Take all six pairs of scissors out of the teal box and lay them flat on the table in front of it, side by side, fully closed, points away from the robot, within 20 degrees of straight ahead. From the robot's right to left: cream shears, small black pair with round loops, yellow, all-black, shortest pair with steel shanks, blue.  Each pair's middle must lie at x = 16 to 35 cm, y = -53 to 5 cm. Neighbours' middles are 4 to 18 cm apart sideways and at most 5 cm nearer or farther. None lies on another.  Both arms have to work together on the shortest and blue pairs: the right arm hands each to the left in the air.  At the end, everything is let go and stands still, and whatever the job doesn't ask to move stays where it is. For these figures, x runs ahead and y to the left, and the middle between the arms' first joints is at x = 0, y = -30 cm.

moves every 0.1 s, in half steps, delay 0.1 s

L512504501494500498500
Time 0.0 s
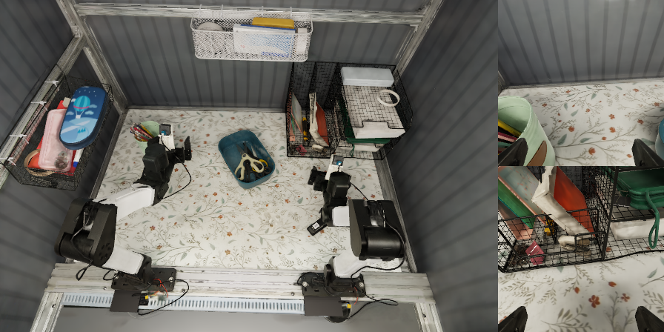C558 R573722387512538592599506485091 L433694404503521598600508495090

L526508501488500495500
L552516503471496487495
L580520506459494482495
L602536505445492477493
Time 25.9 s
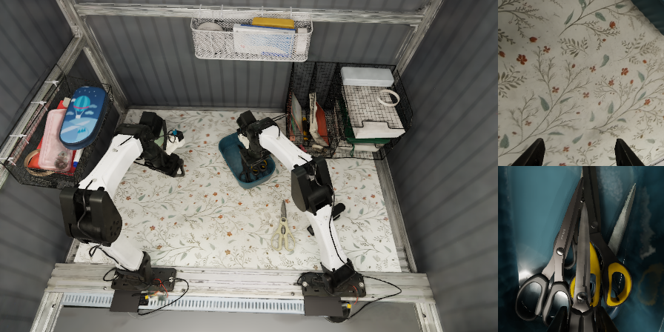C558 R504723398494598518586496551023 L435705374525596512588482456060

R494448502
R498464494494500494500
R502486490494500494500
R502500490494500494500
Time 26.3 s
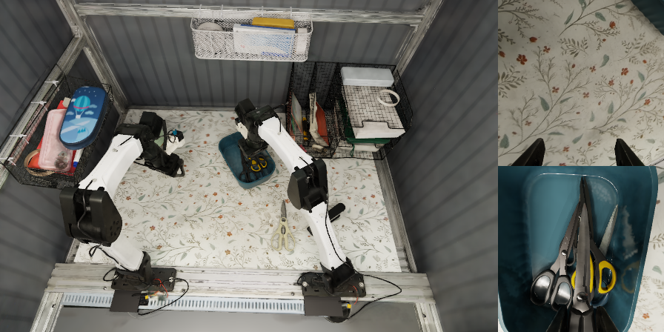C558 R503714400493598519586496551023 L435705374525596512588482456060

R500506492
R496504500
R492500504
R490498508
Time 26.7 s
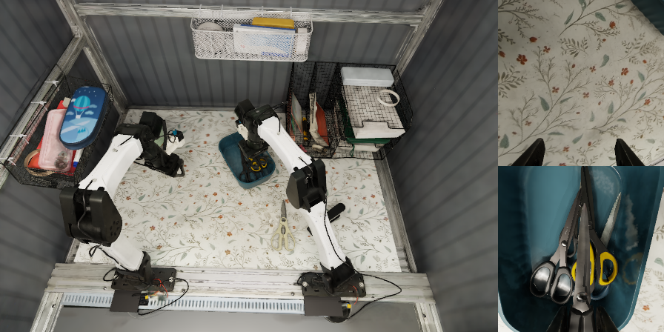C558 R504714398495599515586496552023 L435705374525596512588482456060

R492498508
R496500504
hold
hold
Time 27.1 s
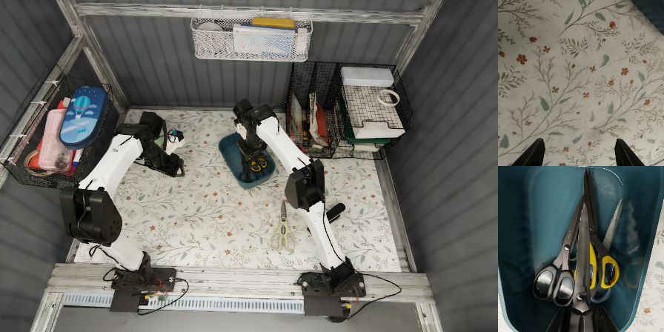C558 R503714399495599516585496552023 L435705374525596512588482456060

hold
R501500488500504500500
R503498474500508500500
R503494440502514502500
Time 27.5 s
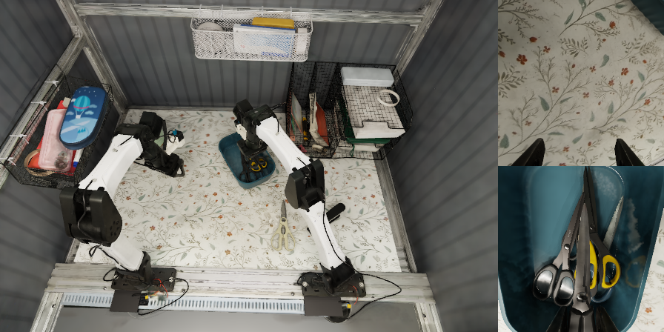C558 R503716397496599513586497551023 L435705374525596512588482456060

R498464420510522505500
R493436404519528511500
R487426407525534515500
R491446402523538515500
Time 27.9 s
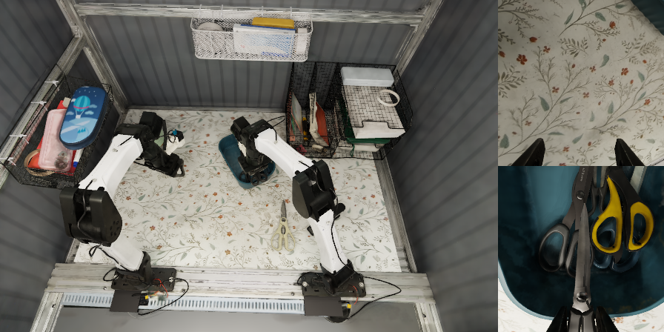C558 R504718380500600509590496544023 L435705374525596512588482456060

R495468396517542511500
R499484390514544509500
R498488388512546509500
R502488386512546509500
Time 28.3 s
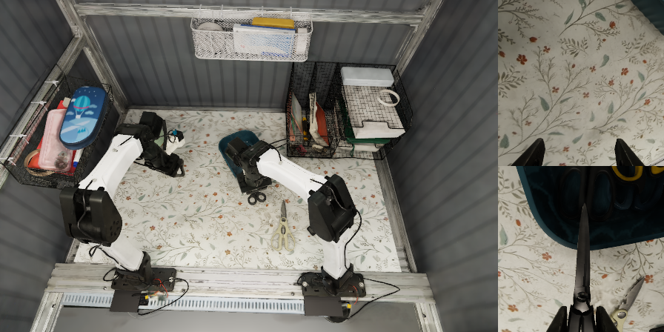C558 R504716360501599513596495529023 L435705374525596512588482456060

R503488390515548511500
R505502408512544509500
R506516426512540509500
R506540464510530507500
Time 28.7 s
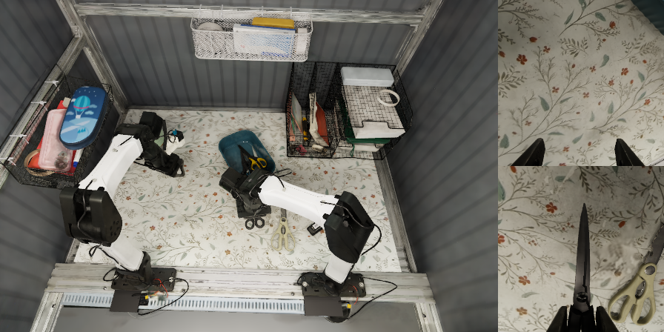C558 R503718340502599515599496512023 L435705374525596512588482456060

R506556492510522507500
R501564512510514507500
R497568522510510507500
R495564522510506505500
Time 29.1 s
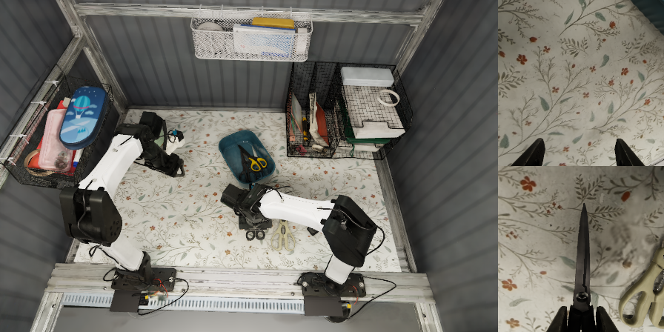C558 R505727335503599515600497502023 L435705374525596512588482456060

R495560520508504504500
R497542520508502504500
R499530518508502506500
R503520516508502504500
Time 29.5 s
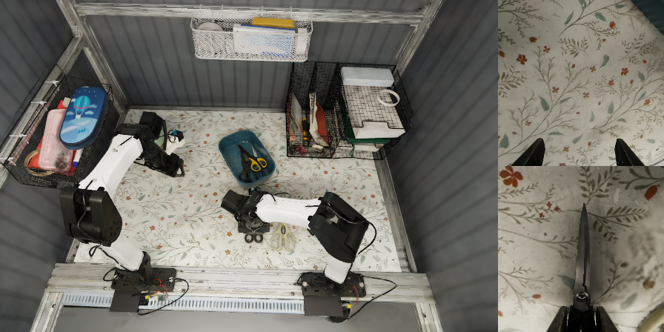C558 R504737335502599516600498501023 L435705374525596512588482456060

R505516512506502502500
R507512512506502500500
R508508510
R512506507
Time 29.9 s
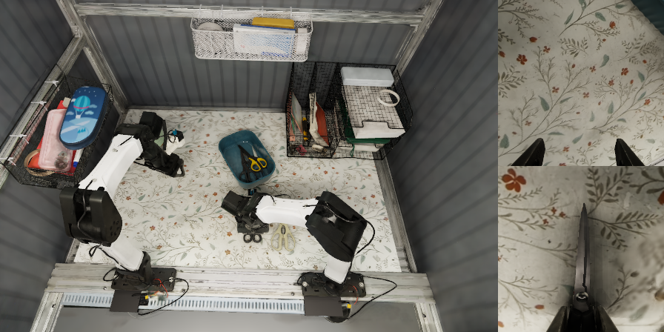C558 R503739336500598518600500501023 L435705374525596512588482456060

R512504507
R514504505504502498520
R514504505504502498520
R512502505502502498513
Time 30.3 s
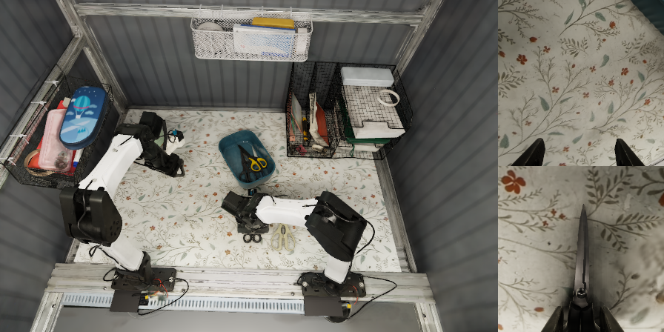C558 R503739336500598518600500501036 L435705374525596512588482456060

R506498506
R502496504
hold
hold
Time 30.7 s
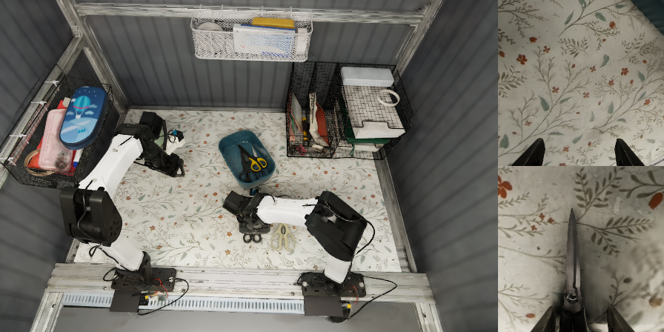C558 R504740337501598519600499500042 L435705374525596512588482456060

hold
hold
hold
hold
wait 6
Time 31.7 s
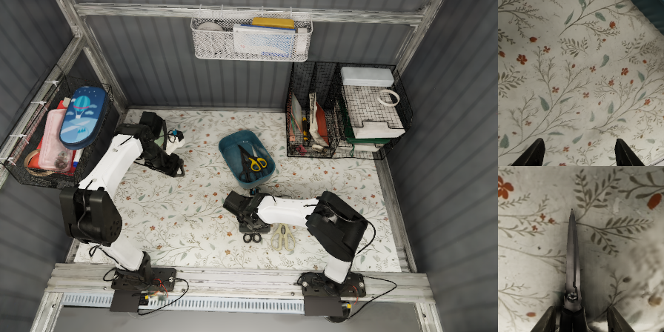C558 R504739337501598519600499500042 L435705374525596512588482456060

hold
R498496500
R498490502
R494472504
R492452504
R491424510
R491404512502498500500
R497404530502490496500
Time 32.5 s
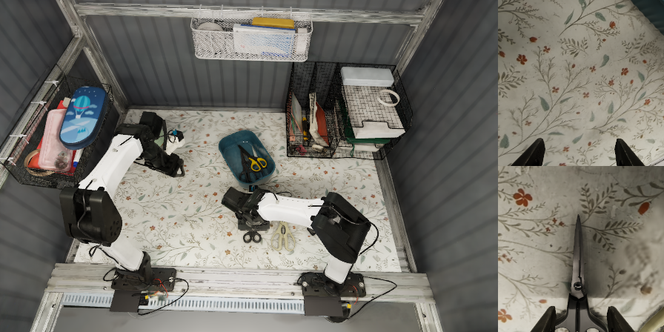C558 R503732338500598520600500500042 L435705374525596512588482456060

R506414548502482492500
R514440585501468488500
R516460613503456484500
R509484636503446482500
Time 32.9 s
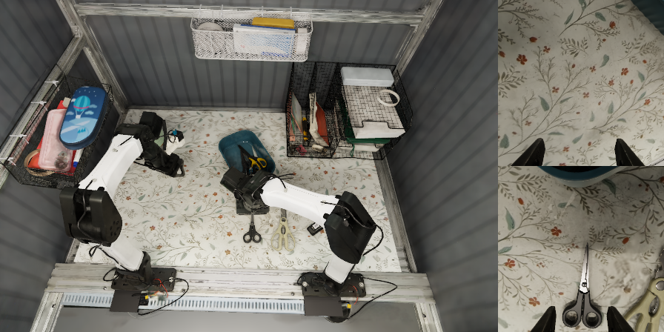C558 R502717349497597524600502507042 L435705374525596512588482456060

R501500644503436480500
R497504646503432480496
R493502649505428482500
R489502651505428484493
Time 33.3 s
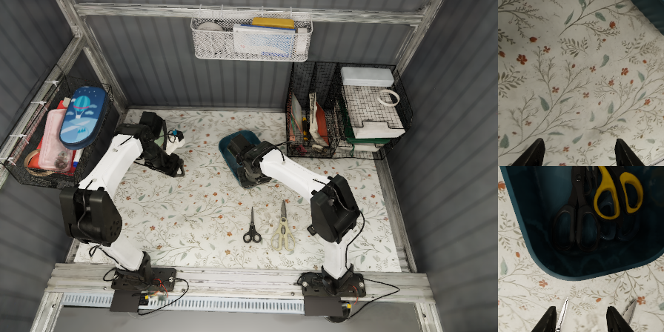C558 R504714374499596528595493530040 L435705374525596512588482456060

R489506651503426486495
R489512639501430486494
R492518625499434486500
R492522584497446488500
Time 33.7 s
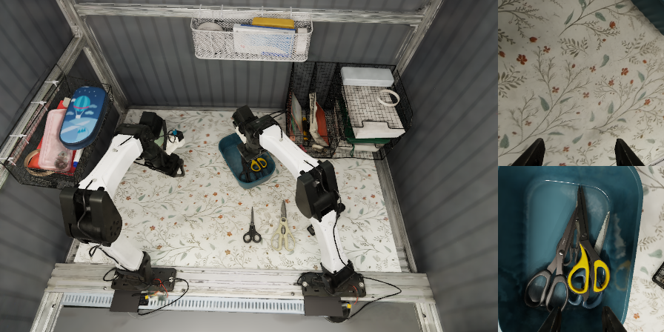C558 R503712401495594534582484556033 L435705374525596512588482456060

R493524554494456490500
R495528516490470493500
R492528500488480495500
R493534486488488497500
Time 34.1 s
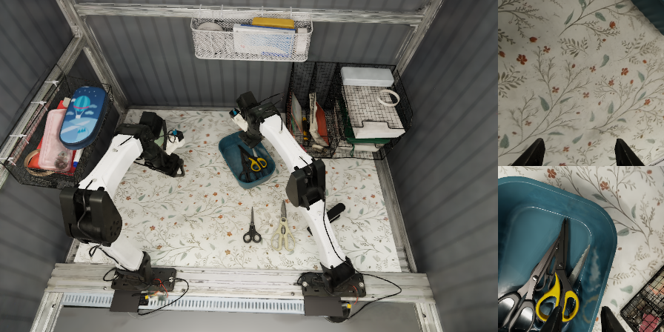C558 R504711413493593535570479568032 L435705374525596512588482456060

R492532490490492498500
R492534492490494500500
R488524497494496502500
R490522498494496502500
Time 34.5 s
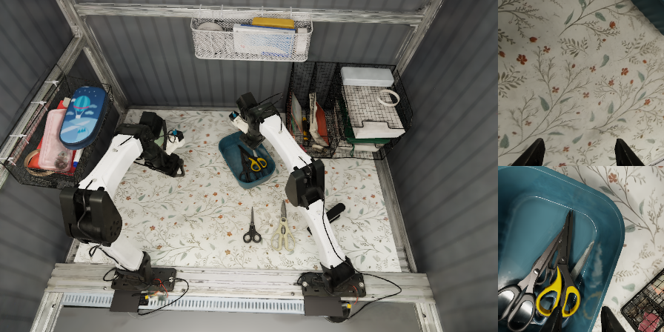C558 R504712411494594532567480571032 L435705374525596512588482456060

R492520500
R494512502
R496504500
R498494500
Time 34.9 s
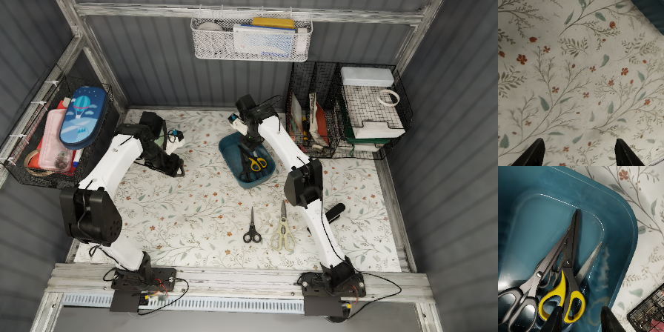C558 R503715411493595529566482573032 L435705374525596512588482456060

R500494500
R500494500
R500494500
R500494500
R500494500
R500494500
R500494500
R500494500
R500494500
R500494500
R500494500
R500494500
R500494500
R500494500
R500502500
R498508500
R494526498500500498500
R490536500500500498500
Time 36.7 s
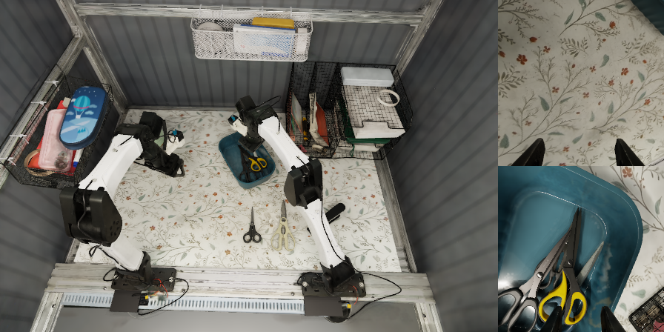C558 R503717411493596528566483573032 L435705374525596512588482456060

R490542502498500496500
R492548504498502496500
R496556506496502496500
R498570506492504494500
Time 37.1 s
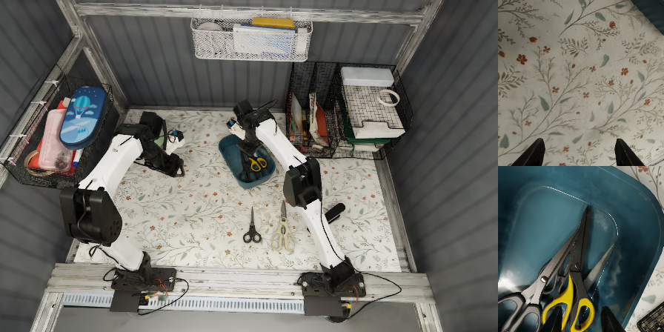C558 R501721410494596527565484574032 L435705374525596512588482456060

R502568504492504494500
R502574502490504495500
R504566500492502494500
R504558502494502494500
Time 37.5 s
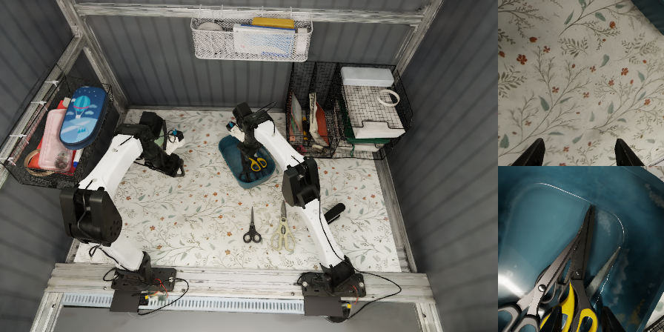C558 R501725410495597525565484574032 L435705374525596512588482456060

R504564500492502494500
R504564500494502494500
R504564498494502494500
R506564498494502494500
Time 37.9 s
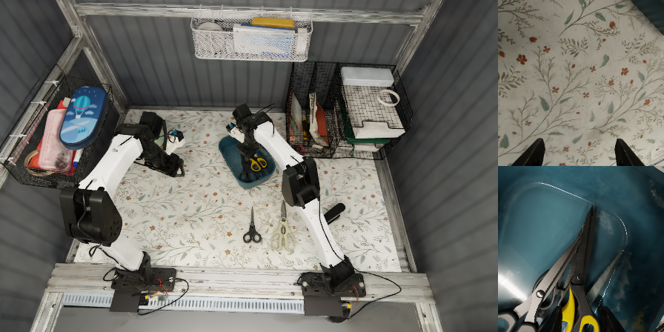C558 R501728410495597525565484574032 L435705374525596512588482456060

R504556502496502496500
R502550502
R504546502
R504544500
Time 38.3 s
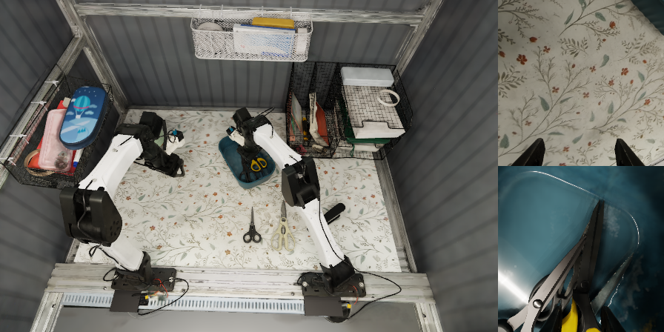C558 R501732410495597524565485575032 L435705374525596512588482456060

R504536502
R504536500
R504532500
R504532498496502496500
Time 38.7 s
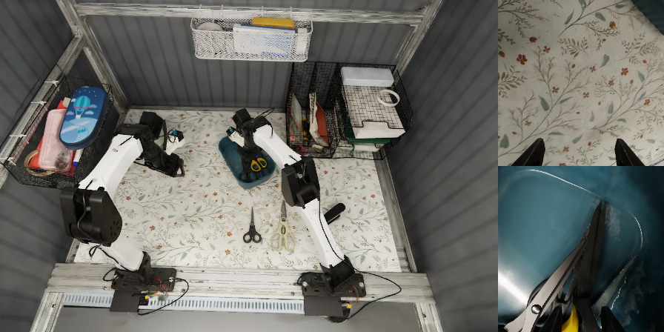C558 R501733410495597524565485574032 L435705374525596512588482456060

R506532498496502496500
R506532498496502496500
R506532498496502496500
R506528498496502496500
R504522498
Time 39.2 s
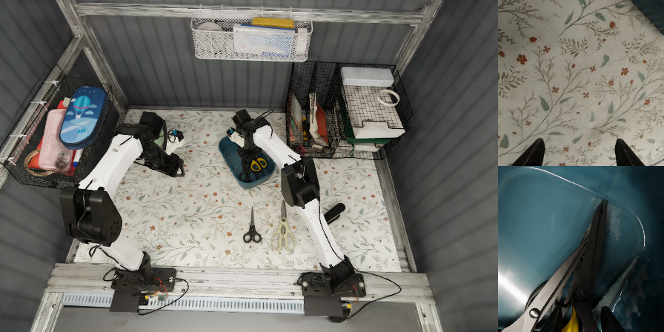C558 R501735410496597524565485574032 L435705374525596512588482456060

R504512498
R502506500
R502506498
R502506498
R502506498
R502506498
R502506498
R502506498
R502506498498500500494
R502506500498500500494
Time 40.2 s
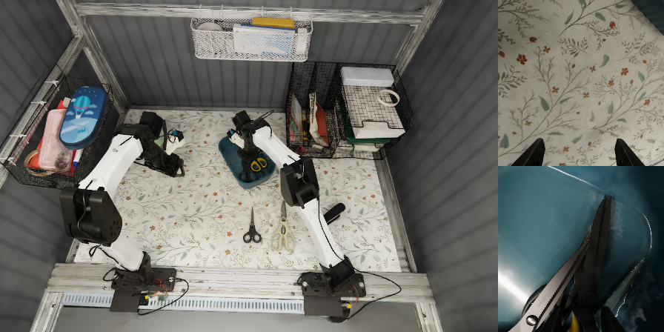C558 R501736410496597523565485574031 L435705374525596512588482456060

R504506500498500498488
R502504500498500500488
R504504500498500498488
R504504500498500498489
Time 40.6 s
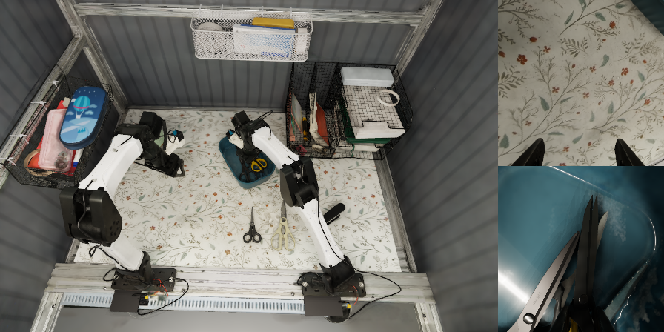C558 R500736410496597523565485574020 L435705374525596512588482456060

R504504500498500500494
R504504498498500500490
R504504498498500500494
R504504498498500500494
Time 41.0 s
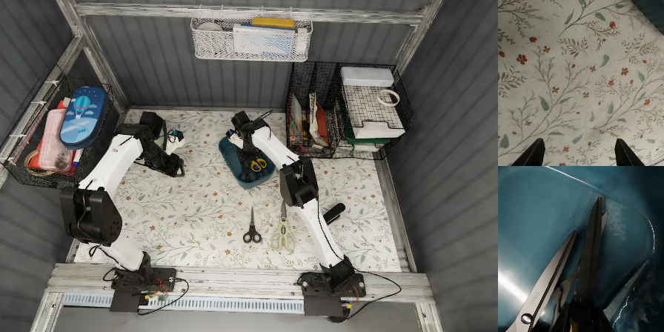C558 R500736410496597523565485574019 L435705374525596512588482456060

R502498498498500500494
R500492498498500500504
R496474498
R490454500502500502500
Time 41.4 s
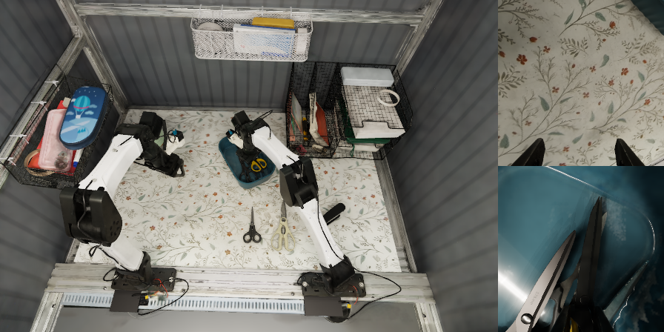C558 R500736410497597523565485574019 L435705374525596512588482456060

R486426499506500504500
R482398499512500507500
R480370501521500511500
R478354503525500515500
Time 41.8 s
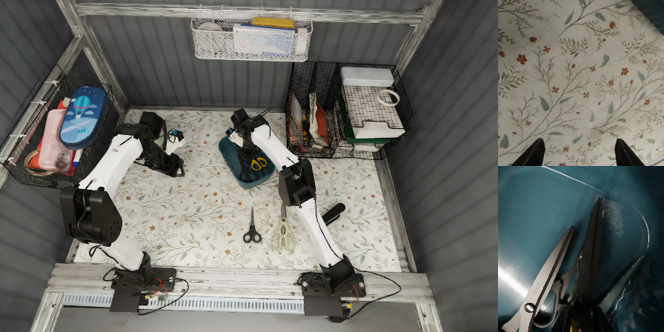C558 R501733410498598521565485574019 L435705374525596512588482456060

R478352501527500515500
R476356503527500517500
R474350507529498517500
R478368507527498515500
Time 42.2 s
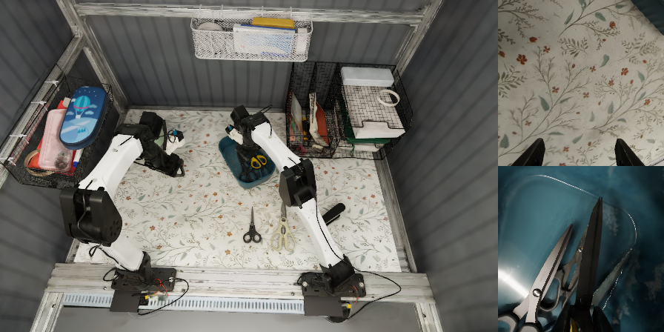C558 R500728410497597523566485574019 L435705374525596512588482456060

R480386505523498513500
R482400503521498511500
R482402501521498511500
R482402503521498511500
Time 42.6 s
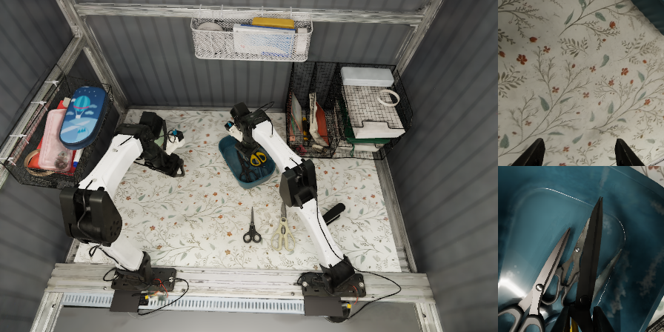C558 R500725410496597525566484573019 L435705374525596512588482456060

R482402503521498513500
R484408505519500513500
R488424505517500511500
R494454506510500507500
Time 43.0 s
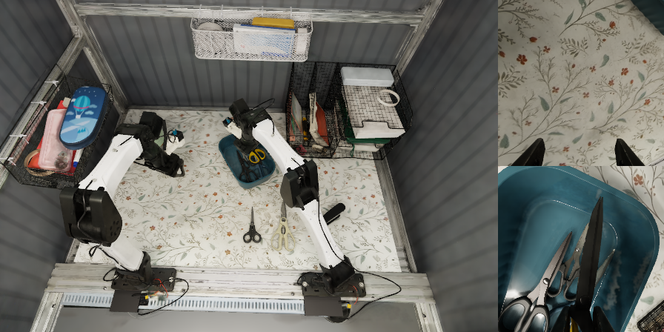C558 R498716410493595530566482573019 L435705374525596512588482456060

R496484506504500504500
R498506502
R500510502
R500512500
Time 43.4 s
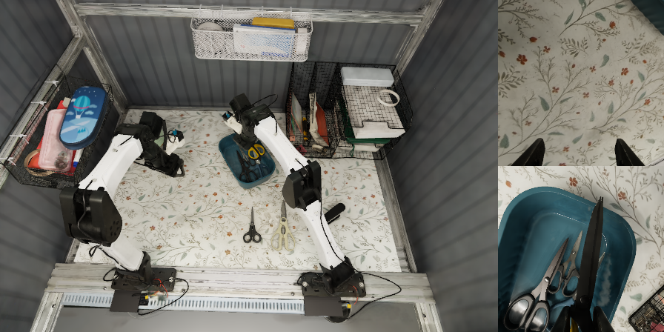C558 R497711411490593535567480572019 L435705374525596512588482456060

R500514500
R502516500
R502516500
R502520498
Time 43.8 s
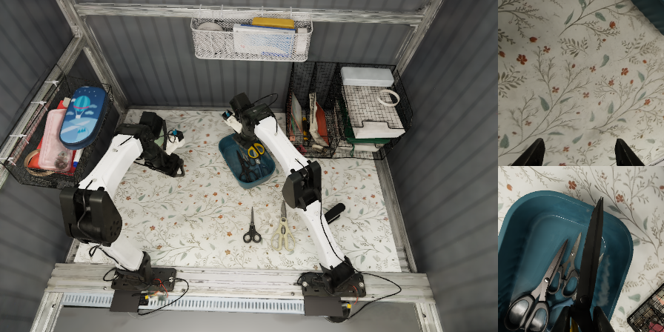C558 R497710411490593536567480572019 L435705374525596512588482456060

R502518498
R502512500
R502506500
hold
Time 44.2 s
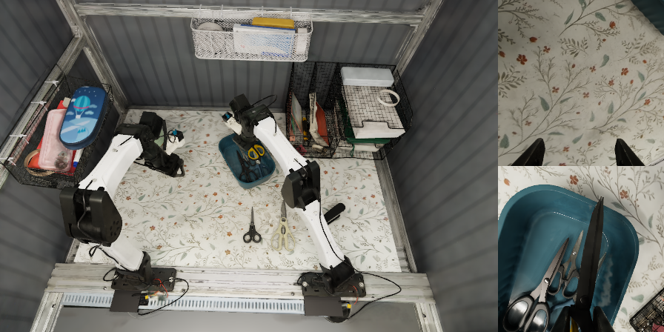C558 R497712411491594534566481572019 L435705374525596512588482456060

hold
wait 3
R497496484500506500500
R493496470500510500500
R485492433498520502500
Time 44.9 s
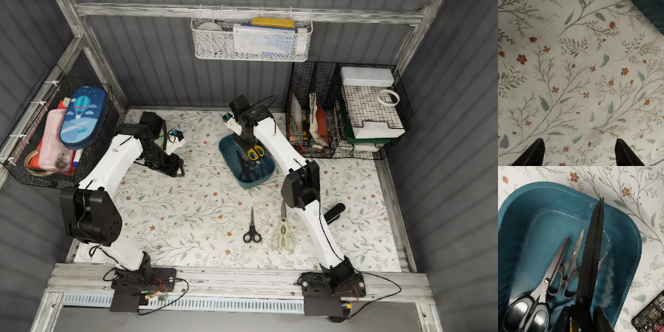C558 R498715410492595532567482572018 L435705374525596512588482456060

R469464409504528506500
R459438392511536511500
R453426392517542513500
R460442388513548513500
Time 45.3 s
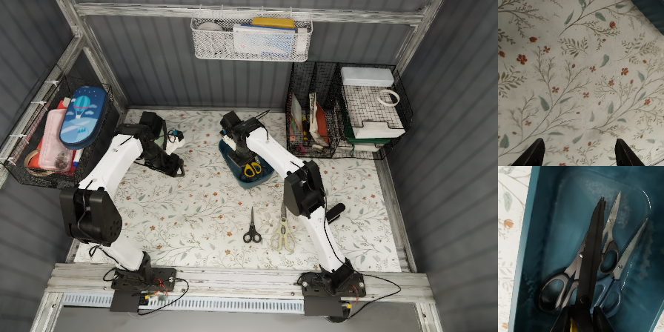C558 R494717393498597526574484565018 L435705374525596512588482456060

R468464383509554512500
R474482377504556508500
R476488371502558508500
R477488369502558508500
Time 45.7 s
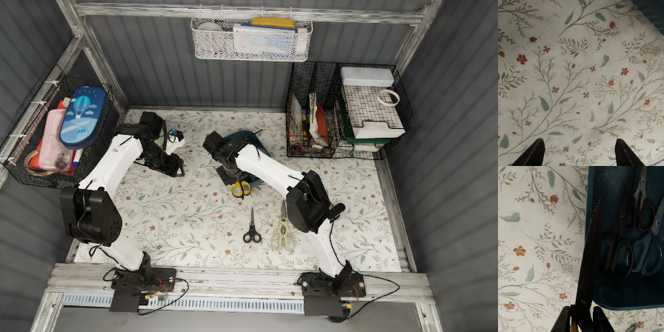C558 R486715372501596527586485548018 L435705374525596512588482456060

R483488365502560508500
R488492374502558506500
R492498382502556504500
R502520418502546502500
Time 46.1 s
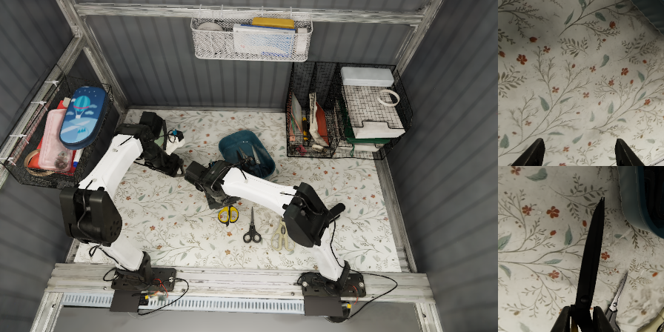C558 R479716350505597525595488527018 L435705374525596512588482456060

R514540449504536502500
R519560483506526500500
R514568505508516504500
R503560516508510506500
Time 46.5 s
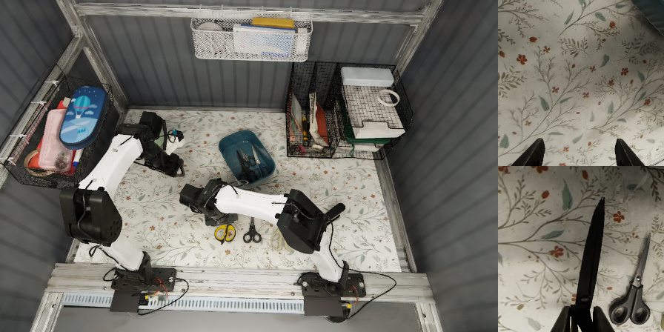C558 R480725340510597522598487513018 L435705374525596512588482456060

R501560518508504506500
R499550518508504504500
R505548512506502500500
R506538510506502498500
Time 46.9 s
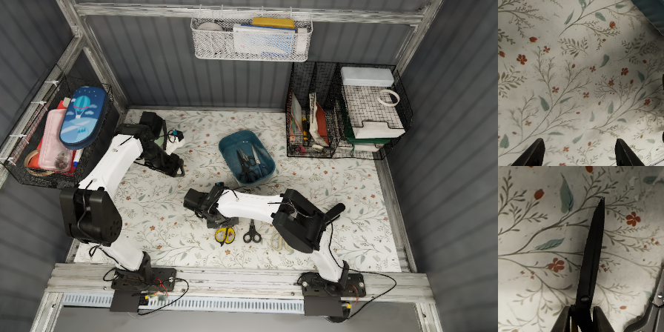C558 R479733341507597523599490510018 L435705374525596512588482456060

R510530507504502496500
R512520505504502496500
R514516505504502494500
R516514503504502494500
